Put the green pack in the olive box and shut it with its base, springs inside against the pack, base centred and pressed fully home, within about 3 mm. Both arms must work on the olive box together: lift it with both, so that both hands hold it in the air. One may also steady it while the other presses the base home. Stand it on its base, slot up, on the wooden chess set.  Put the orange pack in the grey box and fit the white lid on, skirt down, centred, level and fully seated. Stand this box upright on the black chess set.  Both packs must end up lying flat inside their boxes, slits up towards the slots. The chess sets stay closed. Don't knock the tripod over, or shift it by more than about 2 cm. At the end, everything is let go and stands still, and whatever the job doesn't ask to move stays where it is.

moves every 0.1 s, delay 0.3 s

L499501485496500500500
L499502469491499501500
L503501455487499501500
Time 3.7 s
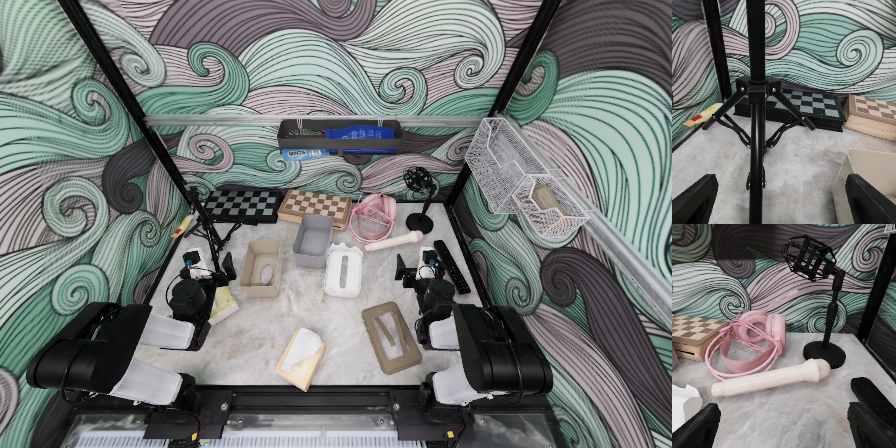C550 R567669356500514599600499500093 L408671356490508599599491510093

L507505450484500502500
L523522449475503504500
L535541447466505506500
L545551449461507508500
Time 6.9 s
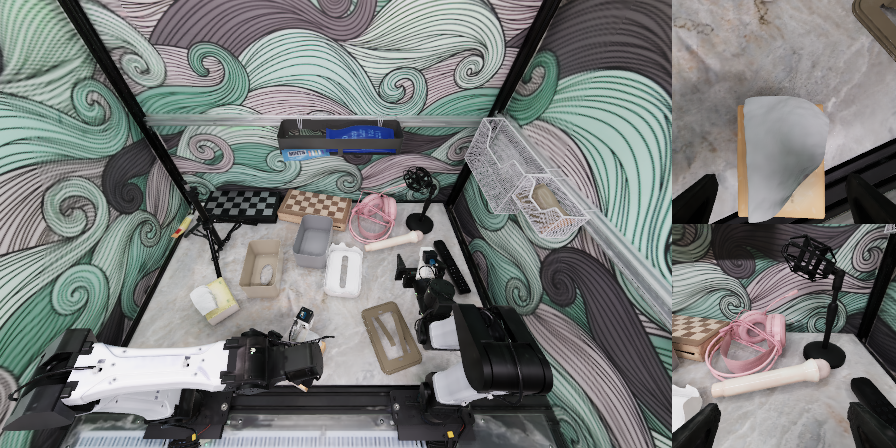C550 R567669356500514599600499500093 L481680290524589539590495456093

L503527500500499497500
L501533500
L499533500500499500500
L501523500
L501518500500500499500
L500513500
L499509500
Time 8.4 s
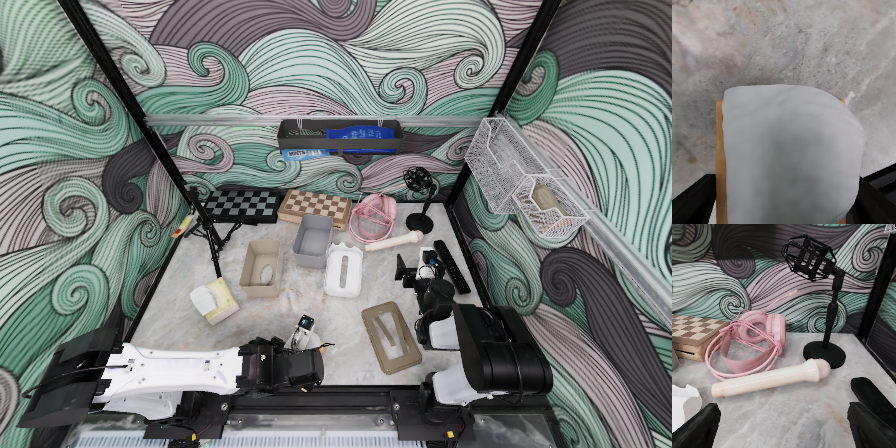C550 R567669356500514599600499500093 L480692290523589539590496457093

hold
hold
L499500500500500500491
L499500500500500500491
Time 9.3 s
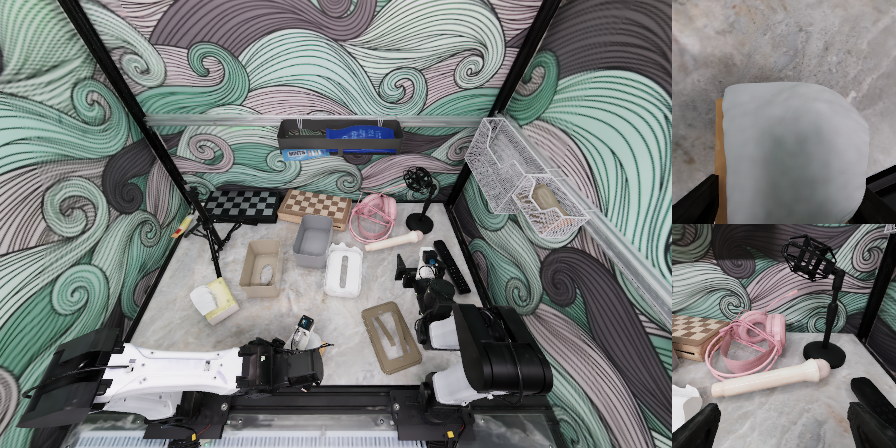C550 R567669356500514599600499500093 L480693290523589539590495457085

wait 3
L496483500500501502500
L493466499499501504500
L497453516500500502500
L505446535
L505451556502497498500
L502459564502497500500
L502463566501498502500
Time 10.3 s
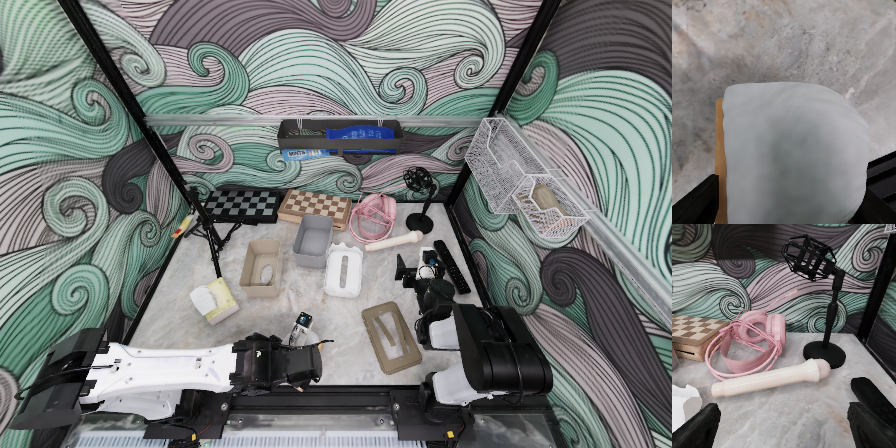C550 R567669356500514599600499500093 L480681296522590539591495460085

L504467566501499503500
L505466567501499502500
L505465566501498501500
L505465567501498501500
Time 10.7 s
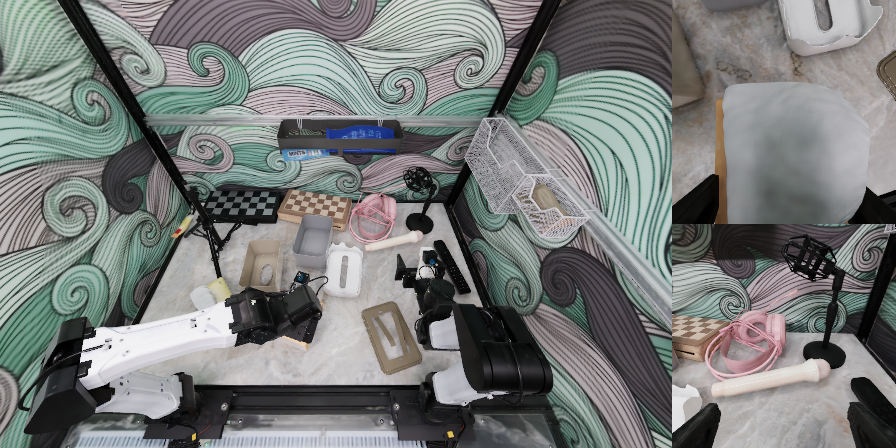C550 R567669356500514599600499500093 L479672315518590540594496467085

L505466568501497501500
L505476569501497500500
L504486569501496500500
L503501566501496500500
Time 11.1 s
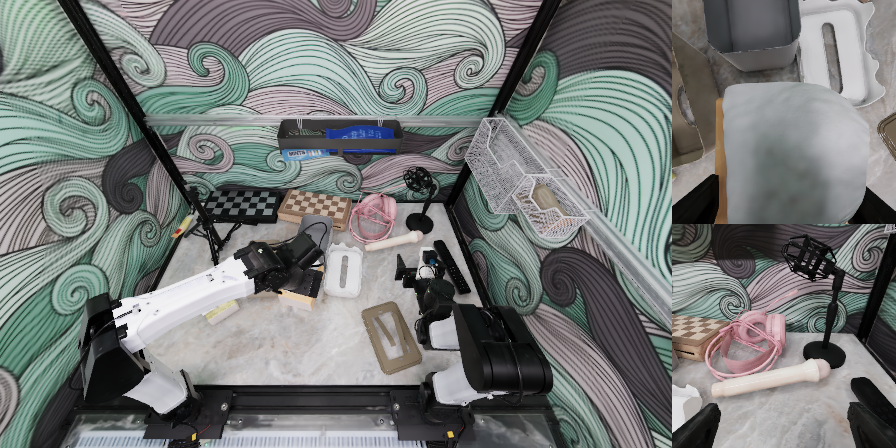C550 R567669356500514599600499500093 L481662338516589542596496474085

L503511563501496500500
L503512549
L503508538502499500500
L504498523
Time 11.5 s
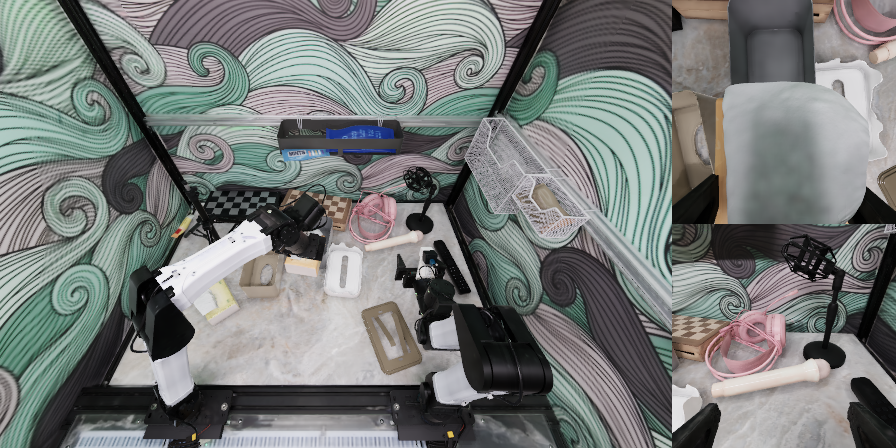C550 R567669356500514599600499500093 L481662359512589544598496481085

L506492514503501498500
L505490509503501498500
L504492508503500498500
L503493508
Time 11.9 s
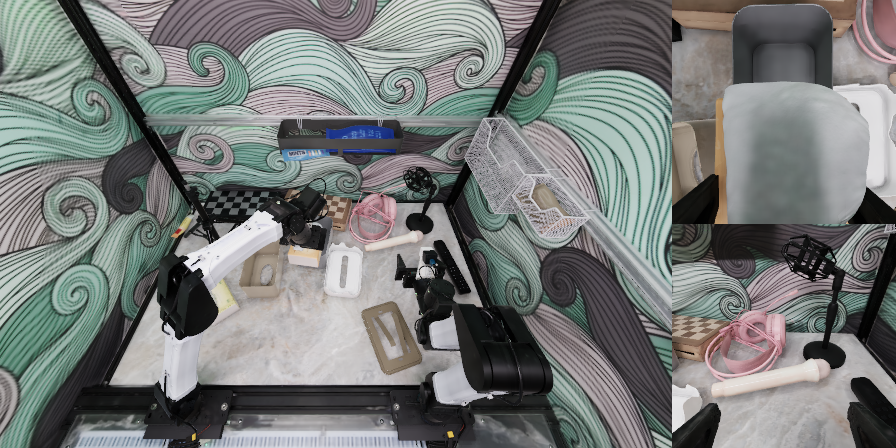C550 R567669356500514599600499500093 L481666367511590543598497483085

L503493508
L503494507
L502496505
L501499503
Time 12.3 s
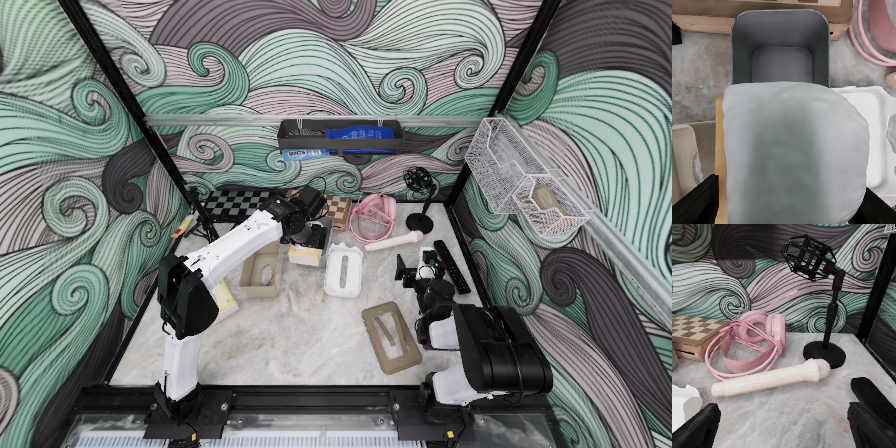C550 R567669356500514599600499500093 L482665367512589544598496482085

L500501503
L500500502
L501499502
hold
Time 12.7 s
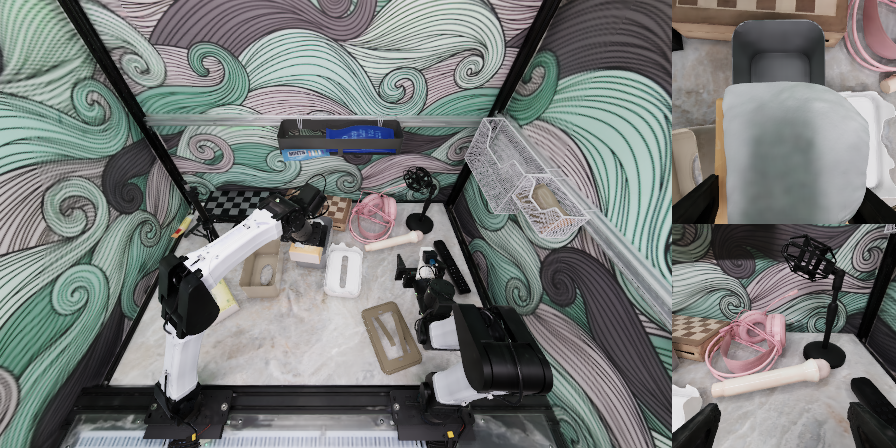C550 R567669356500514599600499500093 L482664368512589544598495482085

hold
hold
hold
hold
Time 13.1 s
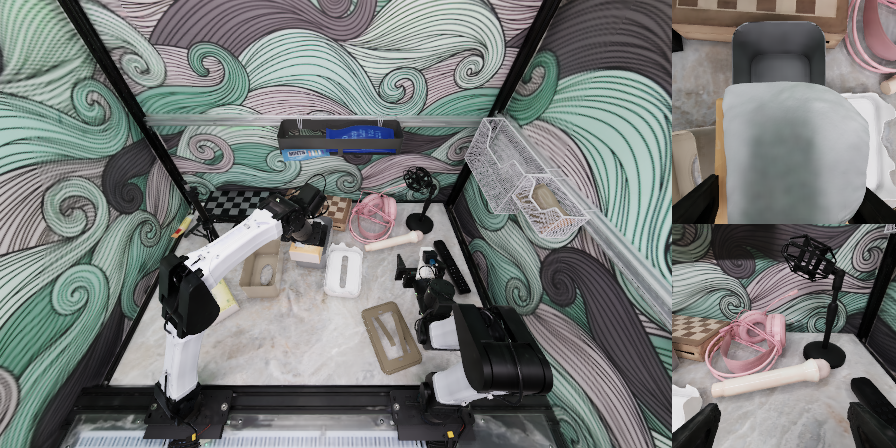C550 R567669356500514599600499500093 L482664369512589545598495482085

L501498514502501500500
L503497529504501499500
L504496541505500498500
L501499544505500497500
L501506535503500498500
L501513526
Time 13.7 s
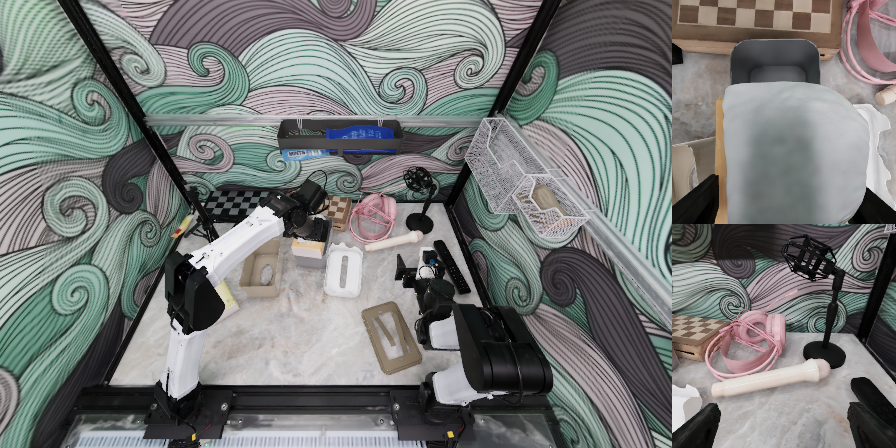C550 R567669356500514599600499500093 L484663377514586549598494482085

L503524514498502501500
L504533506496502502500
L502540499494502502500
L502545499493501502500
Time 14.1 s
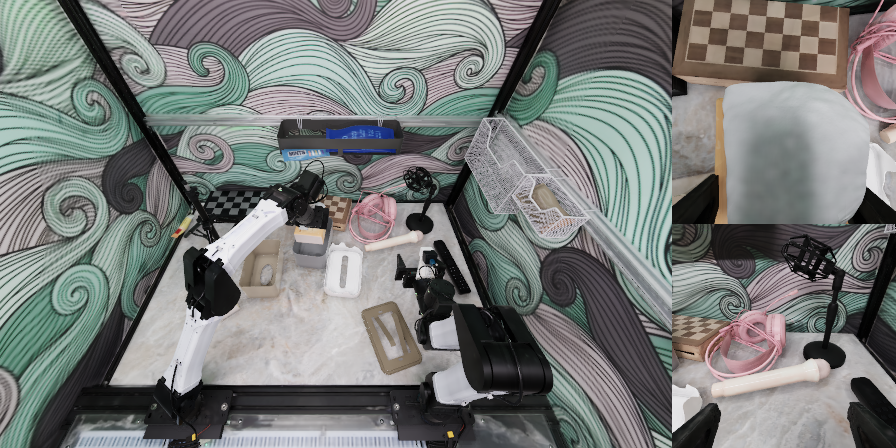C550 R567669356500514599600499500093 L484665388515584553598493483085

L502544499494501502500
L502540500495501501500
L500533498496501501500
L500527497
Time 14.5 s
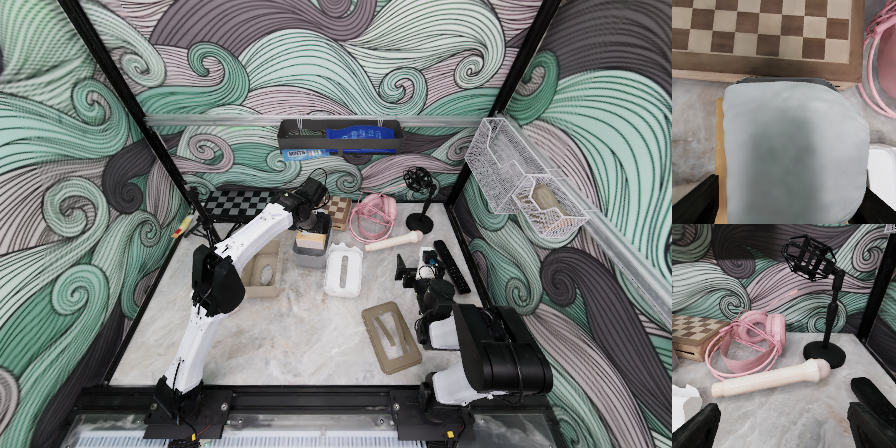C550 R567669356500514599600499500093 L485676388512587548598495483085

L500518498
L500512498
L501503499499500499508
L500502499499500499508
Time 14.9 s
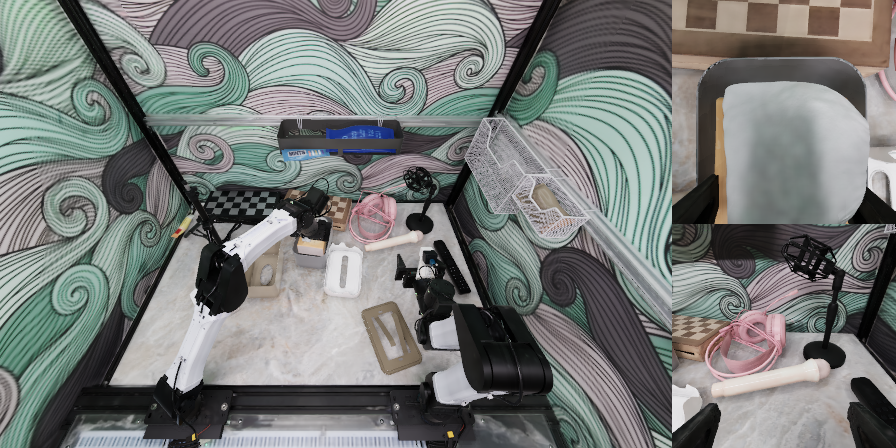C550 R567669356500514599600499500093 L484685387511588546598497483085

L500503498499500499505
L500503498
L499503498
L498503496
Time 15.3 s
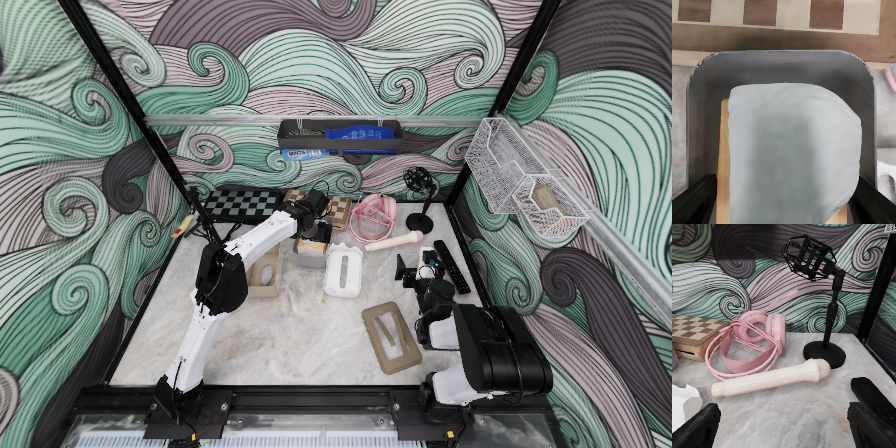C550 R567669356500514599600499500093 L485685388512588546598496483093

L498501497
L498500497
L499497499
L500496499
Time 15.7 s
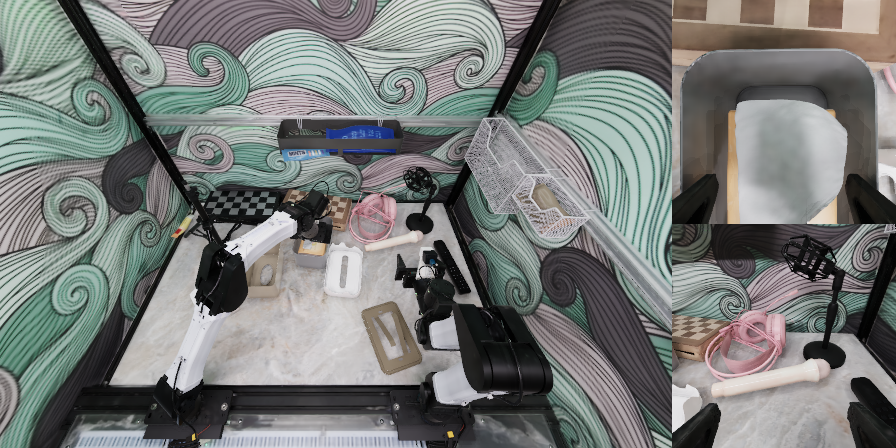C550 R567669356500514599600499500093 L484687388512588545598496483093

L500496499
L500496499
L500496499
L500496499
L500496499
L500496499
L500496499
L500497499
L500498500
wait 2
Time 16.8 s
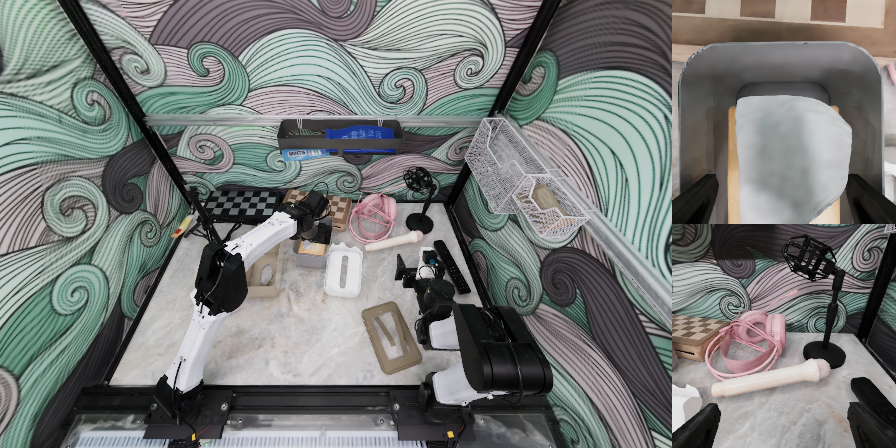C550 R567669356500514599600499500093 L484687387512588545598496483093

hold
L501483499499502500500
L502466499499504500500
L505458495504516497500
L505466491507529495500
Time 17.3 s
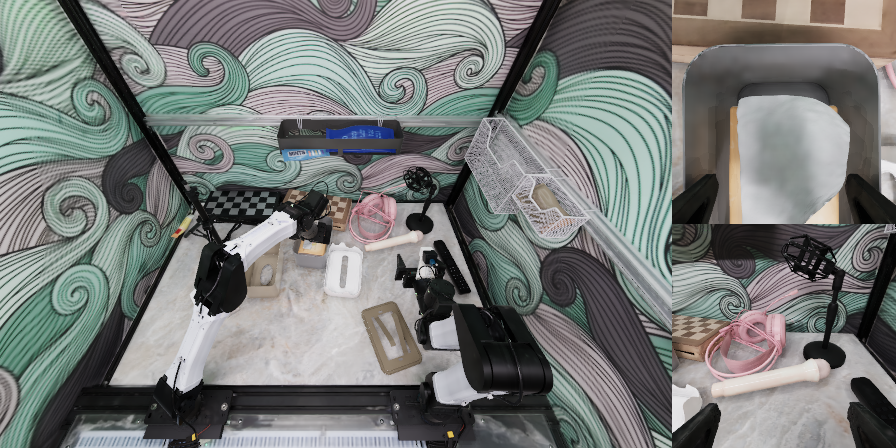C550 R567669356500514599600499500093 L484686387512589544598496483093

L496490474506542496500
L496492473509550493500
L498490474511555490500
L503487475513558488500
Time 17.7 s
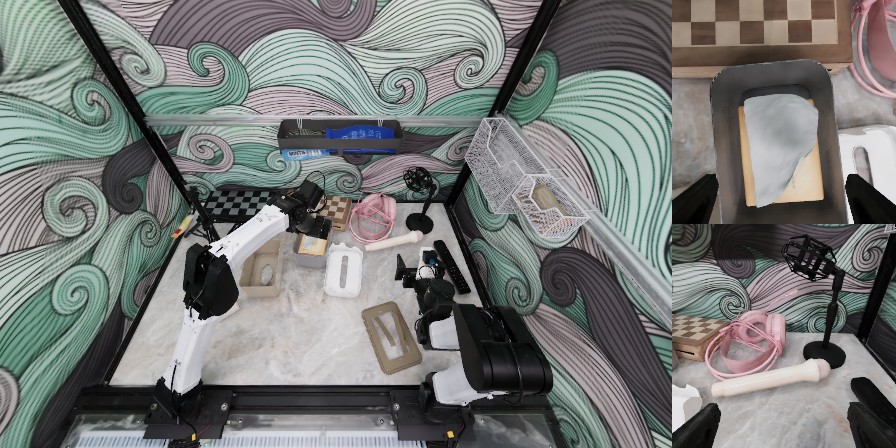C550 R567669356500514599600499500093 L483675382523588542593493464093

L507488476513560487460
L506493473512561487460
L506495476511561486460
L504498474509560487479
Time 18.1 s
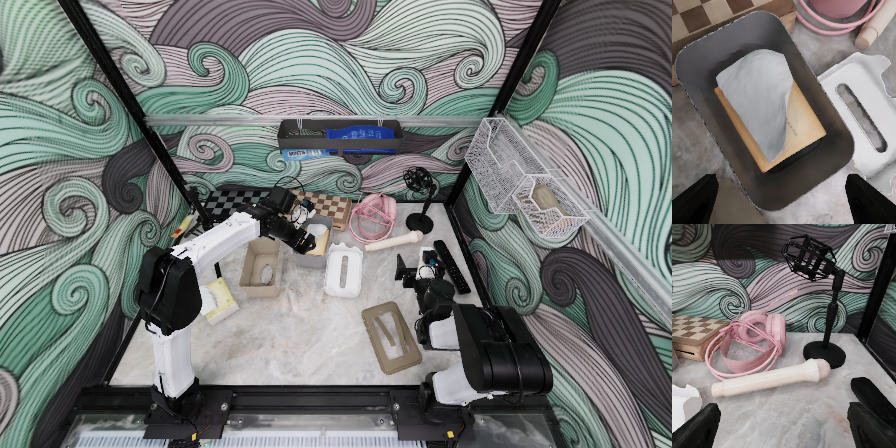C550 R567669356500514599600499500093 L478673373548583528565488425075

L505500479507555488488
L507505484505550488500
L507510487501538491500
L505512490499528493500
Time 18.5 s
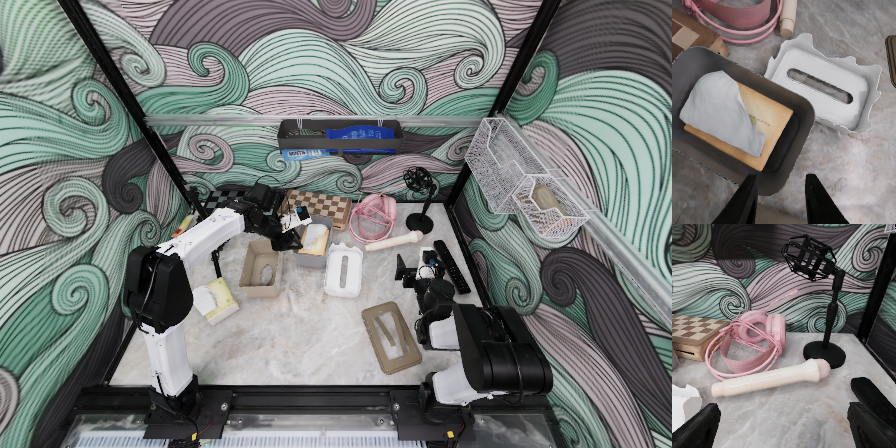C550 R567669356500514599600499500093 L478669370566575504512495401033

L504510490497517495500
L504509491496511495500
L503510492495506496500
L503510495495504496500
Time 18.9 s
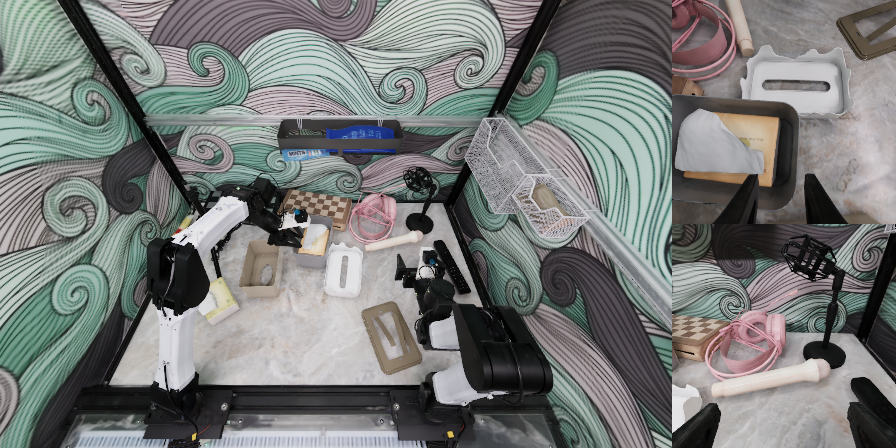C550 R567669356500514599600499500093 L479669369568573491487499401033

L503510497496503496500
L503510498496502496500
L503510499496502497500
L502508499496501499500
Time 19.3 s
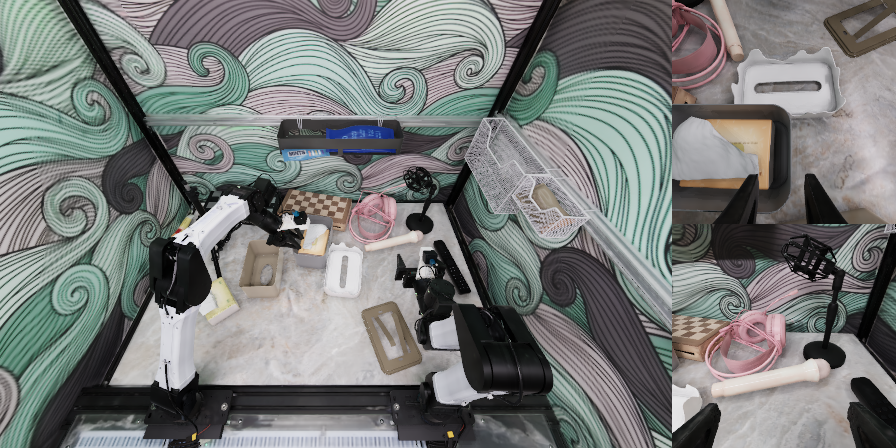C550 R567669356500514599600499500093 L479669368569572488483499401033

L502505499
hold
L501495500
L501495501
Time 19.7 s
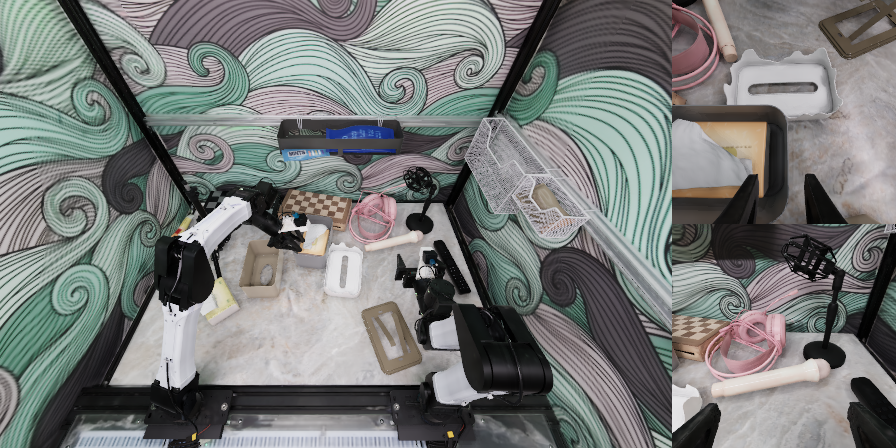C550 R567669356500514599600499500093 L480672367570570483482495402033

L500496500
L500497500
hold
hold
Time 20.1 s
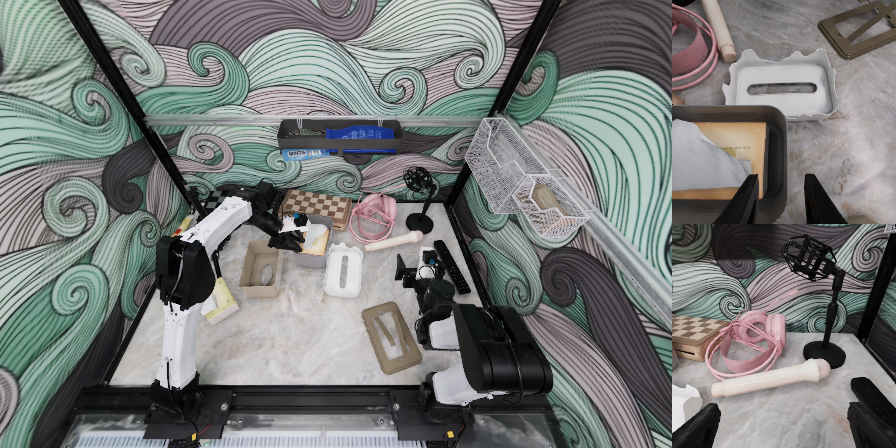C550 R567669356500514599600499500093 L480672368570569484482495402033

L512507498502500499500
L524514497503500499500
L523524497
L521524498503500499500
L513518502504499499500
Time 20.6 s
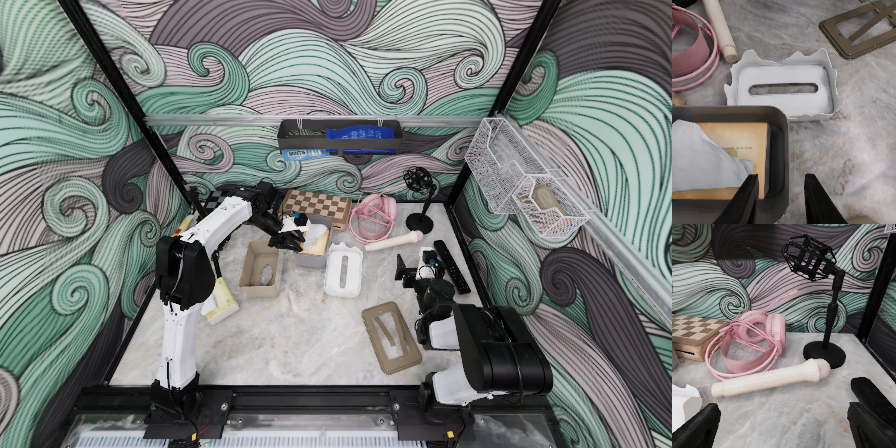C550 R567669356500514599600499500093 L481674367570569483482495402033

L506514505504498499500
L504512504503498500500
L502511503
L502507503
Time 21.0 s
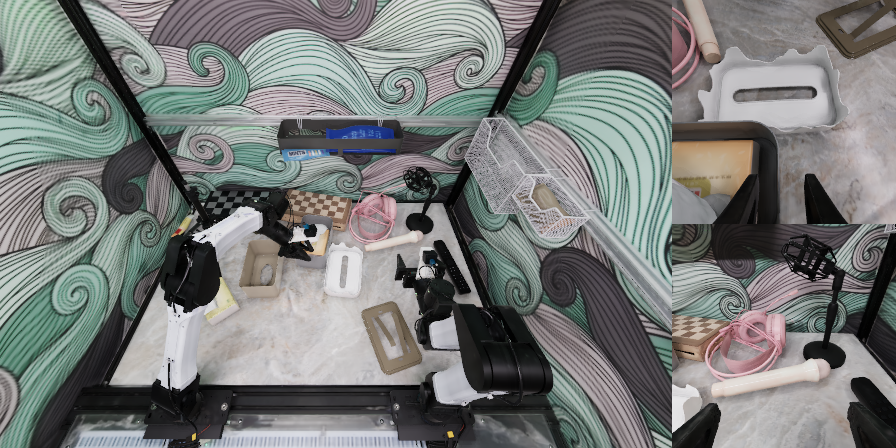C550 R567669356500514599600499500093 L487682365570569482480495402033

L501505502
L500504502
L500503501
L500503500
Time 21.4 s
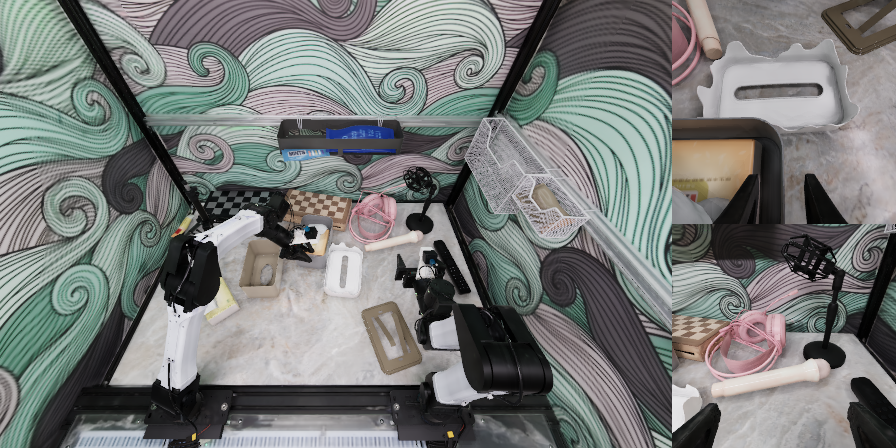C550 R567669356500514599600499500093 L487684365571569483481496402033

L500503500
L500502500
hold
L500498501
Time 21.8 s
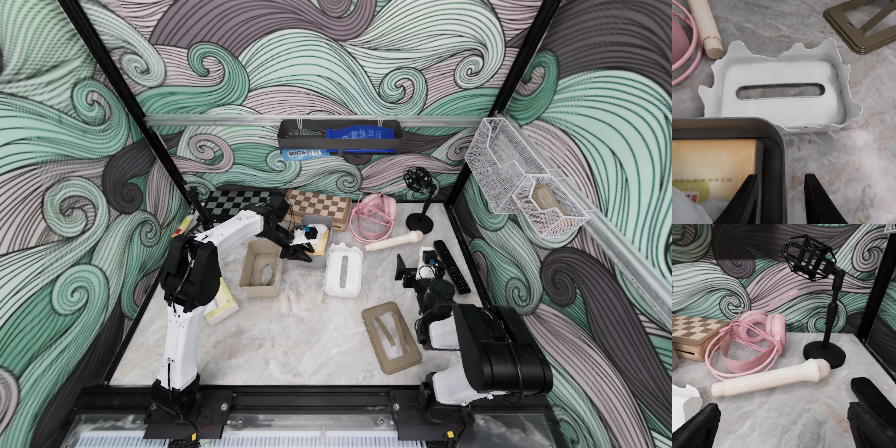C550 R567669356500514599600499500093 L487685365571569484481496402033

L500498500
L499498500
L499497500
L499497500
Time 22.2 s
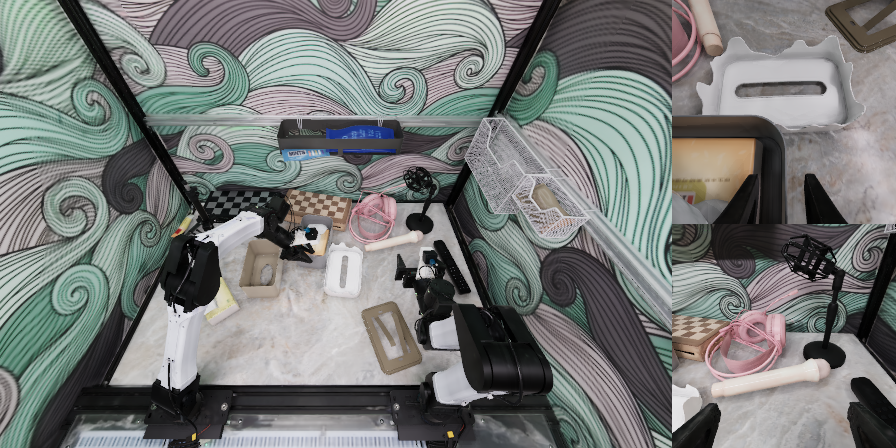C550 R567669356500514599600499500093 L487686365570569484482496402033

hold
hold
hold
hold
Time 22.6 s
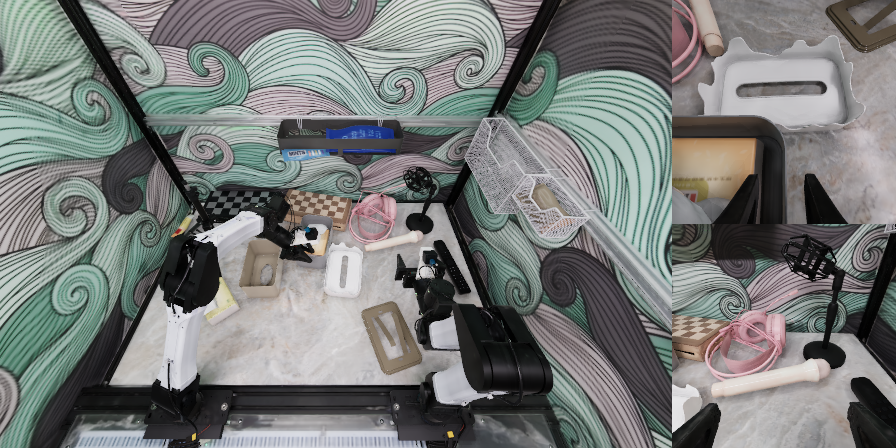C550 R567669356500514599600499500093 L487685366570569485482497402033

L500501500499501500468
L500501500499501500468
L500501500499500500487
hold
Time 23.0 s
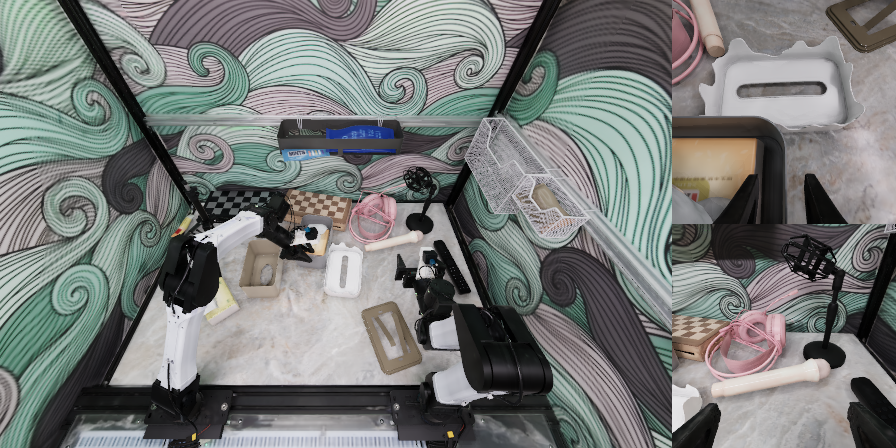C550 R567669356500514599600499500093 L487685366570569485482497402014

hold
hold
hold
hold
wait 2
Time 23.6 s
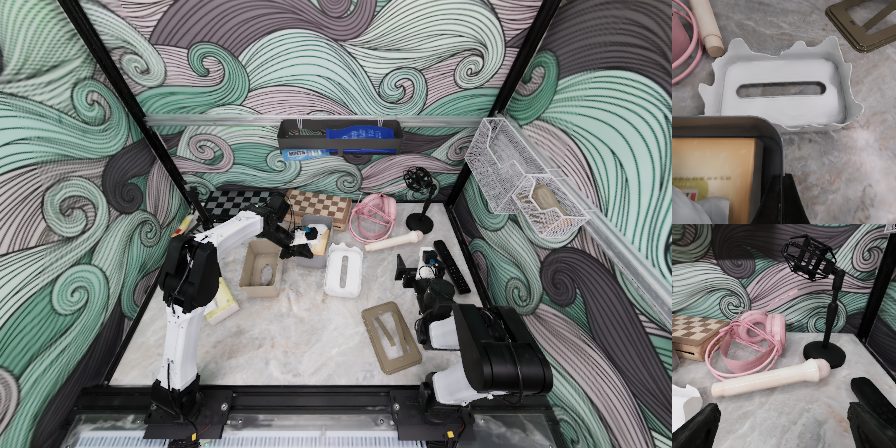C550 R567669356500514599600499500093 L487684365570570485482497402002

L500502501
L500502501
L500502500
L501503500
L501503500
L500503500
L500502501
L500502500
L501502500
L501502500
L500502500
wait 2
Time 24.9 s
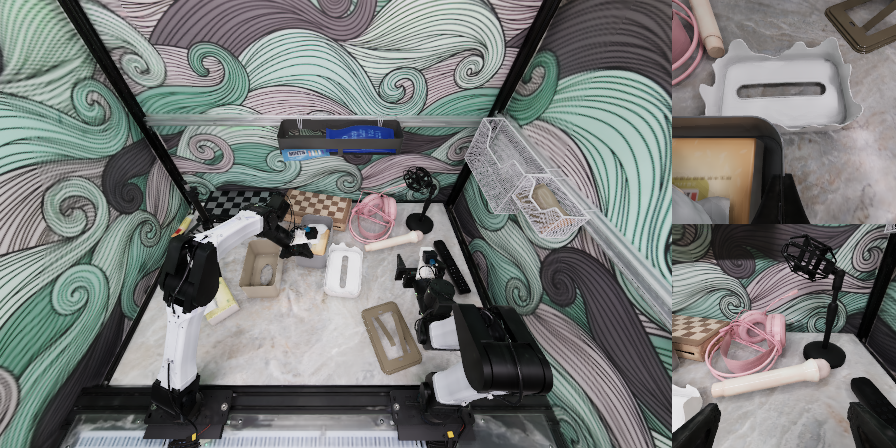C550 R567669356500514599600499500093 L487684366570570485482497402002

L500502499
R492519501482503501460 L499485495497500501499
R483539502463507502460 L498469492495500501499
R470536507453508502460 L497452491495500501499
R466534507448509502478 L497438492
